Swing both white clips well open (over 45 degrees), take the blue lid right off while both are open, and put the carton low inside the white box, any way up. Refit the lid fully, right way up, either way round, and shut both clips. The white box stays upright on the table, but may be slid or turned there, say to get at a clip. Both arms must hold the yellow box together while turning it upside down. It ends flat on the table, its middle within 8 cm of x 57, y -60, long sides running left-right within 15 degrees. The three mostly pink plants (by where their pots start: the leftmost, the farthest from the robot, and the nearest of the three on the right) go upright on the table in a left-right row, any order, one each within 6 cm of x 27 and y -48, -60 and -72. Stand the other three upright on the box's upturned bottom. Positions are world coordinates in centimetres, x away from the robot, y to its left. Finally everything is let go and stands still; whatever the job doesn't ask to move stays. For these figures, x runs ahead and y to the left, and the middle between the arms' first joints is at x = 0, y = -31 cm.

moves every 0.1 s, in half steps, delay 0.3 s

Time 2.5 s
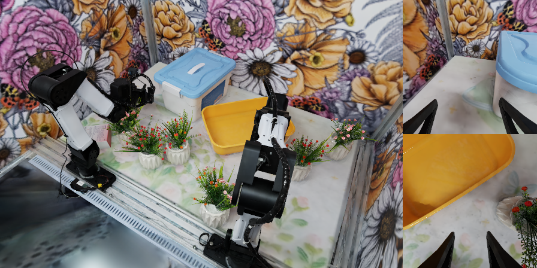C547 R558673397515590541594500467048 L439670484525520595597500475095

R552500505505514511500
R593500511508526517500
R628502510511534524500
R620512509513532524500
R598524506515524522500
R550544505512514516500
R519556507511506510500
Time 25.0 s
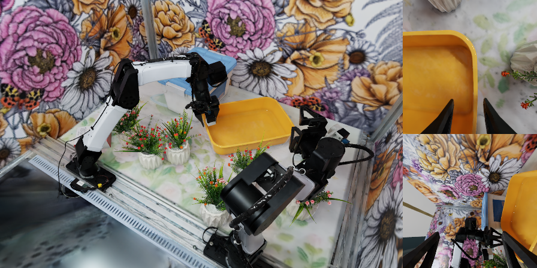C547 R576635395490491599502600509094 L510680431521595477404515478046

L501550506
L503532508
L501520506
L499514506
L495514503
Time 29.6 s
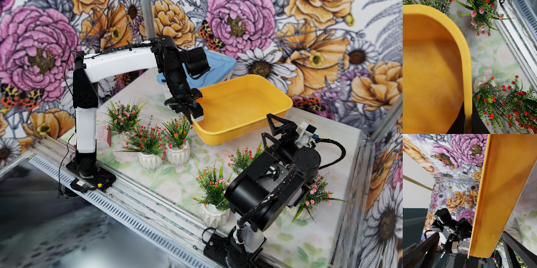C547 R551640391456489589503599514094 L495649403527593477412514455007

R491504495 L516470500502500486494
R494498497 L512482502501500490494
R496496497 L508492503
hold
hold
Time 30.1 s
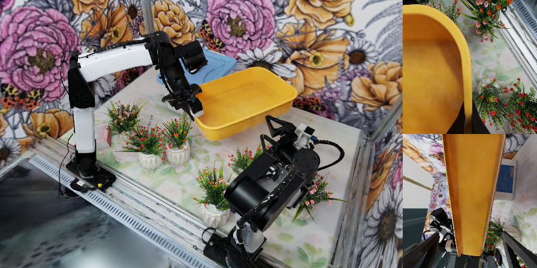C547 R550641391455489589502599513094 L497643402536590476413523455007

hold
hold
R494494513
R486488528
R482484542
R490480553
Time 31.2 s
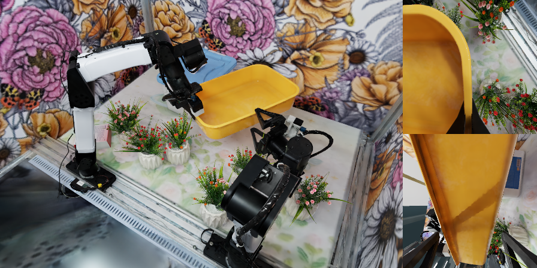C547 R542638398451490586501599512094 L497643402537590476414523455007

R518498527500510500500
R518498519500508498500
R516496516500506498500
R516494514502506498500
R514494514502506498500
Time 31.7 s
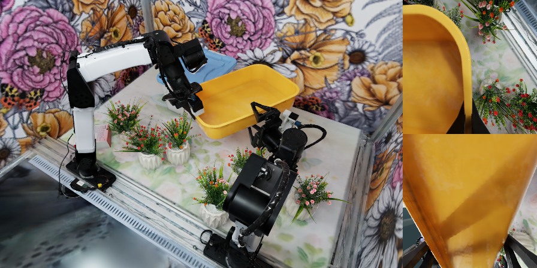C547 R541638402453490587501599512094 L497643402537590477414524455007

R512496512
R507498507
R503498505
hold
hold
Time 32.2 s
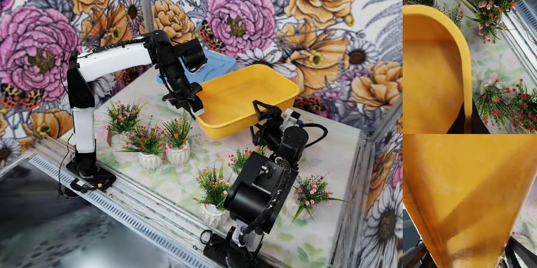C547 R543637404455490589502599513094 L497643402537590477414524455007

R500500500500500500460
R498500500500500500460
R494494497502498498476 L496506497
R497492495504498499476 L496506497
R497492495504498499476 L496506497
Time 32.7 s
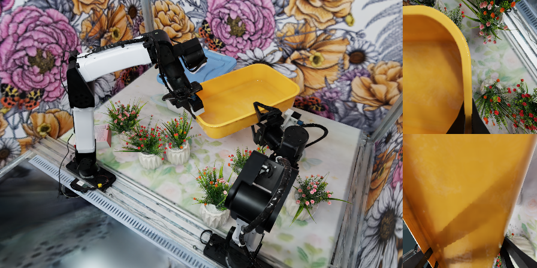C547 R544638405456491589502599511080 L498642402537590477414525455007

R497494495 L496506497
R497494495 L496506497
R497494495 L496506497
R497494495 L496506499
R497494495 L496506497
R497494495 L496504497
R496494497 L496504497
R498496498 L496506497
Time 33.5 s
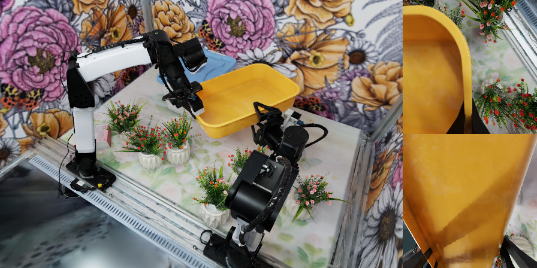C547 R544638405456490589502599512080 L498642403538590478414525456007

R498496498 L498506498
R498496498 L498506498
R498494498 L498504498
R498494500 L498504498
R498494500 L499504496
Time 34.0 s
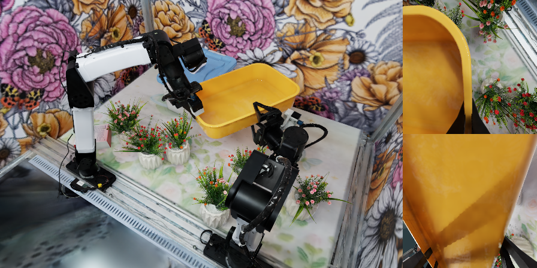C547 R543638405456490589502599512080 L497642402538590478414525456007

R498496500 L499504496
R500496500 L498504498
R500496500 L498504498
R500496500 L498504498
R500496500 L499504496
R500496500 L498504498
R500496500 L498504498
R500496500
R500496500 L498504498
R500496500
R500496500
R500496500
R520490499503504490490 L524512503501504494494
R543486498505508482490 L547518511504508486494
R561478499508512473490 L572528520506514475494
R572468502509516463490 L591532531509518465494
R560472506509516467490 L581530530508518469494
R555468510509516463490 L582528536509520465494
R555464512508518461490 L585528538510520461494
R543470510507514467490 L568524530506516469494
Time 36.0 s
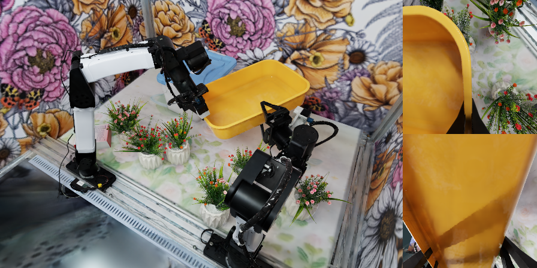C547 R552635404459492591517597516080 L507645405548585478416538463007

R539460510507512463490 L574518531509516465494
R539454512508512459490 L578516531510514461494
R539442512509512451490 L586512532511514451494
R535436511510512447490 L591508531512514447494
R529436506510512447490 L591504525512512447494
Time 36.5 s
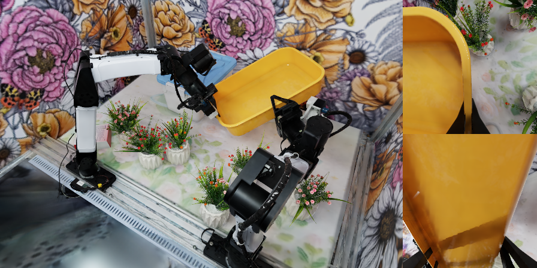C547 R561629406465494593538590520080 L519649411563574478423557472007

R524434499508512447490 L592500519512512447494
R519434495508510445490 L589496515512512447494
R512432488508508443490 L587490512512510445494
R504434484506506442490 L582486506510508445494
R497436481506504442490 L577484501510506447494
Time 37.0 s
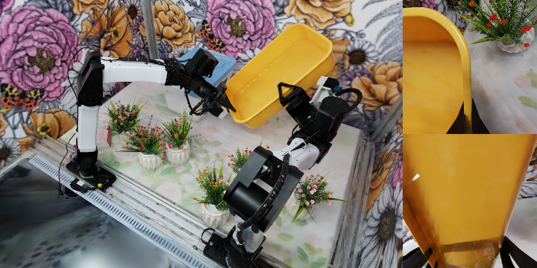C547 R567618409469498595566572523080 L534649418583552479445581480007

R489440478504504444490 L572482494508504447494
R484444473504502444490 L570480490508502447494
R478448471504500442490 L565480485508500445494
R472452468502498442490 L561478482508500445494
R464458467503494440490 L553478479508496445494
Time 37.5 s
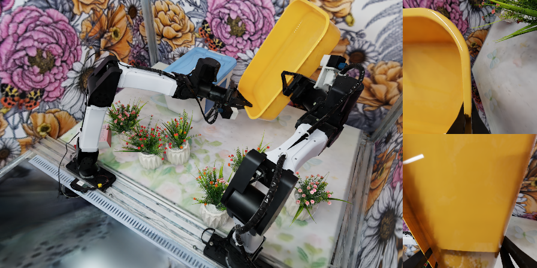C547 R568605408472502596586544524080 L547645419595522479475596486007

R459462464503492440490 L549476479508494445494
R453464461503490438490 L542472478508492445494
R448466456505490436490 L537468479510488443494
R440468455505488436490 L529466478510486441494
R436474453505486434490 L525464477510484441494
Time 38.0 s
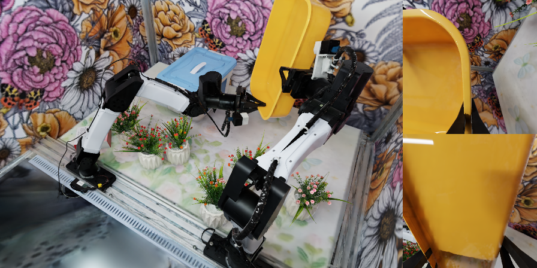C547 R565598404472509596595515526080 L557642416598491480506599488007

R433476458507484434490 L518460486512480441494
R433478462507482436490 L515456496512478443494
R432474470509480437490 L507444509514476443494
R431468474511478437490 L501434518516474446494
R429460476515476439490 L490420525520472446494
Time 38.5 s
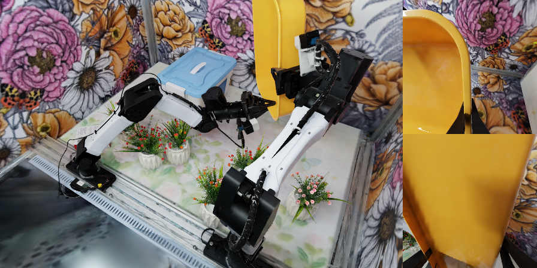C547 R556592399471516594593482531080 L563636413590460484539592493007

R428458478516474442490 L484414528521470449494
R425454475518474444490 L473404531523470451494
R425450475520474446490 L465398531525470453494
R425452473521474449490 L457396530525468455494
R427456471521474449490 L454398526526470457494
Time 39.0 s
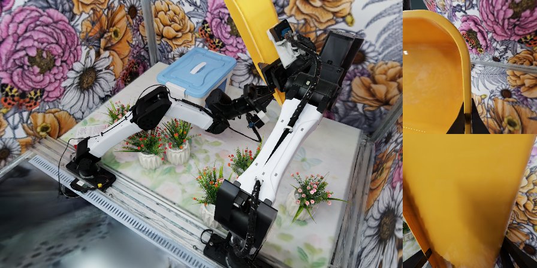C547 R544581397466516593578449537080 L562618416574434487567574508007

R437468471519476454490 L455412518523472463494
R445476472516478458490 L458422512523474467494
R455488475513482464490 L465440507520478473494
R457492474513482465490 L463442503520478475494
R458494472515482466490 L460442500522478475494
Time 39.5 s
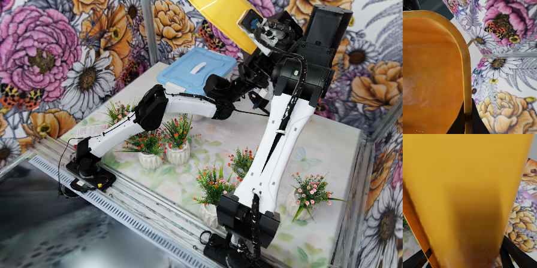C547 R530567391457510590556425535079 L554595419556419484582550528007

R458494470515484466490 L460442496522480475494
R454494465515482466490 L453436489522480473494
R453494459515484466490 L450436483522480475494
R452494455515484466490 L448438481522480475494
R466502467510490473490 L462456484517484482494
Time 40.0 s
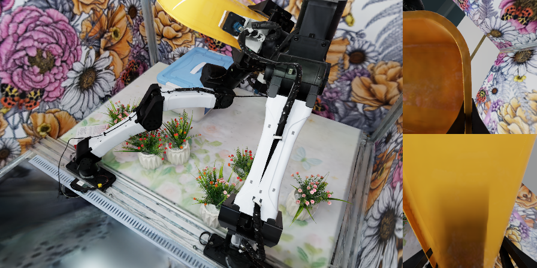C547 R521560386449507586539413530079 L546580419544413479585532542007

R467500465512490473490 L459452478517484482494
R472506470510492475490 L467464479514486486494
R470502467510492475490 L463458477516486484494
R471500466512492475490 L461454476516486484494
R476502470509492479490 L467460479514486488494
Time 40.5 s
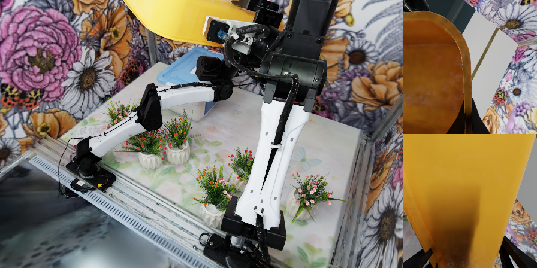C547 R514557381445506583527407525079 L539572417535410474585519550007

R481506477509494481490 L475468480512488490494
R483506477506494483490 L476472482511490492494
R487508480506496483490 L478474485509490491494
R486508482506496483490 L480476487509490493494
R486510482506496483490 L480476485509490493494
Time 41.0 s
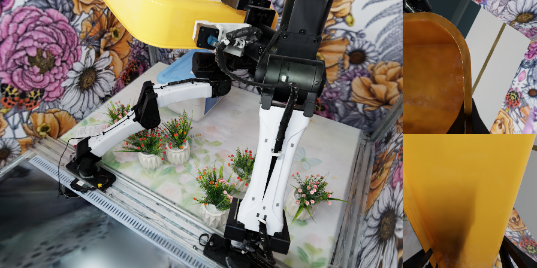C547 R509555376442506581520404521079 L534567414530409470584510553007

R486510482506496483490 L480476485509490493494
R490510484505496482490 L482478487507490493494
R493512489504498484490 L487482490507492495494
R497514492502498486490 L491486495505492497494
R499516496502500486490 L495490495505494497494
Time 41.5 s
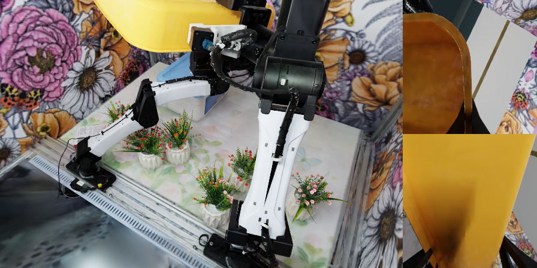C547 R507554374440505580517403519079 L531564412528409468583506555007

R498516498502498486490 L495490495505494497494
R498514498502498486490 L495490495505494497494
R500516500502500488490 L498494498502494498494
R503518505499502492490
R503516507499502494490 L504500503
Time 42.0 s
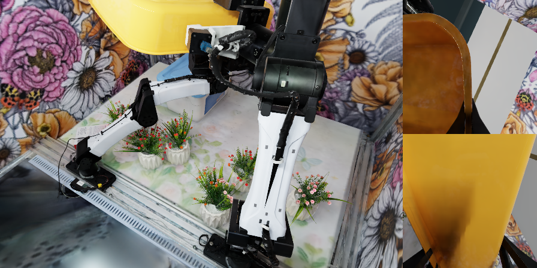C547 R506553372439506579515403518079 L530562411527410467582504557007

R505514509 L505500505
R505510511 L505500505
R505506509 L503496505
R503504508 L503496507
R503502507 L501494506
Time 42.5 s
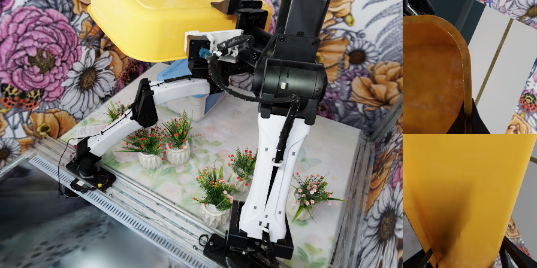C547 R506555372439507579511402517078 L530563410527410465582502558007

R503500507 L499494504
R503500507 L499494504
R501500504 L499494506
L497492506
L497492504
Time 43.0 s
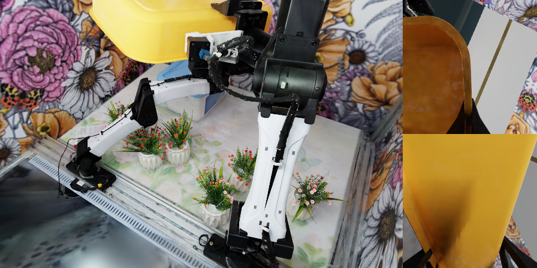C547 R506555372440508579510402518078 L530563411528410466582503558007

L498492502
L498494502
L495494503
L496494501
L496494499
L496494499
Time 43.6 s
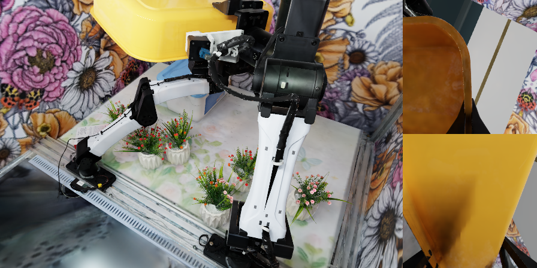C547 R507555373441508580510402517078 L530563411528410466581504558007

R498504500 L496496499
R498504498 L496496499
R498504500 L498496498
R498504498 L498498498
R496504497 L498498498
R498506498
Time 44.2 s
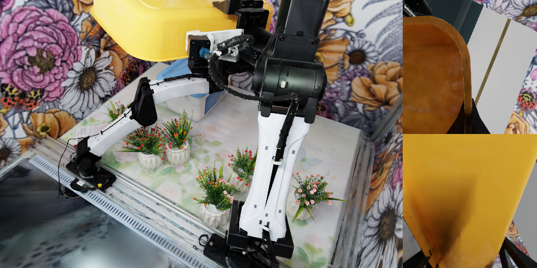C547 R507555373441507580510402516078 L530563412529410466581504559007

R498506498
R498506500 L500502500498502500539
R496506497 L502504500498502500539
R496504497 L512522504498502502526
R501498494 L516540514497502504500
R499492490 L533564525497500508500
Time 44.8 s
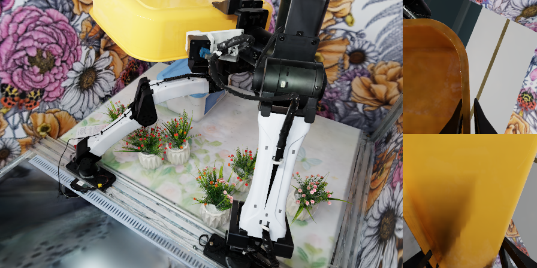C547 R506555373440508579511402518077 L532563411531411466581506559043

R499492492 L550588531494500513500
R499492492 L552594546490502517500
R501492492 L558606563481504522500
R499490492 L545594609462508529500
R495484489508498497490 L538584661442512538500
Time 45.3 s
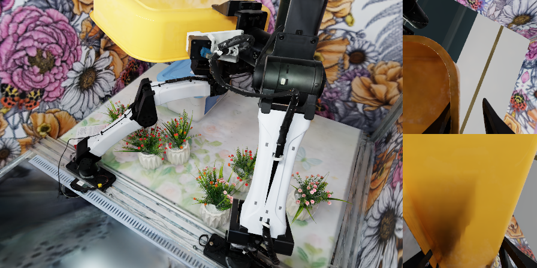C547 R507556374440509579511403520077 L537568411536412468580511558044

R488476482515492496480 L526564714421512547500
R480468469519488495480 L512546758406508549500
R476466458519486497480 L508544798391504553500
R471476451510484499490 L517560836378500559500
R467486445501484504482 L524590855369496568500
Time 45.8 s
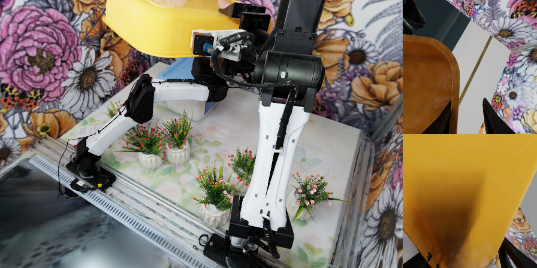C547 R511559379446512583512403522075 L538574416546415473584531545045

R465494436497482508482 L524616871360490575500
R458498423493480509482 L502650844355478580500
R450500410490476511490 L473676817353466582500
R445502401488474512490 L434704794350452586500
R444496397490472511490 L403716773355442584500
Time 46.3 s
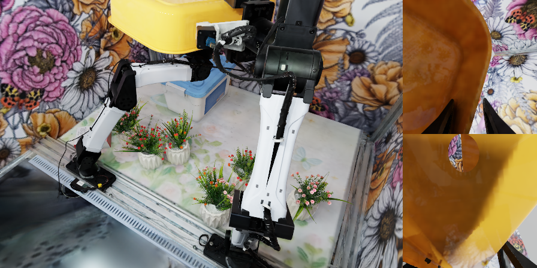C547 R514555386451507587507401512073 L535564429565426481576563516045

R465508406495482507490 L379728753354434578500
R491518418500494500490 L358728742354426572500
R500500500500500500490 L500500500500500500500
R500500500500500500490 L500500500500500500500
R498480502507502497490 L505446519511496479500
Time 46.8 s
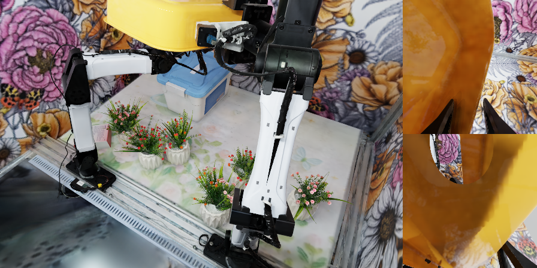C547 R512558385446510584513403520073 L524574431589454496545589492045

R499500506 L495482521504496488500
R503510510 L497498520501496492500
R503510510 L497498520499496492500
R503510510 L496518514499498492500
R503510510 L493538509499498492500
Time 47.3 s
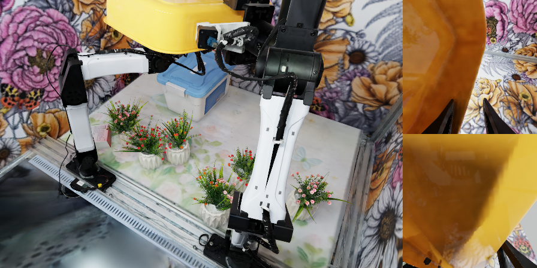C547 R512557383447508584512402517072 L525575429591458497541591491045

R503508510 L483564518493494495500
R501508508 L474576529486490498500
R497504504 L453574564475482505500
L430556591467474505500
R504502503 L413540613461470505500
